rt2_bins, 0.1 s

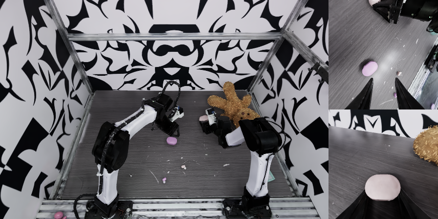R 475 -197 14, 82 33 -48, 37 -93 0, 58. L 329 8 120, -4 -50 -86, -69 -61 39, 47. Camera -115 73 879, 62 -1 -78, -1 -100 1

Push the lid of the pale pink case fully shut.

0 128 128 128 129 128 128 51 127 130 126 138 133 136 101
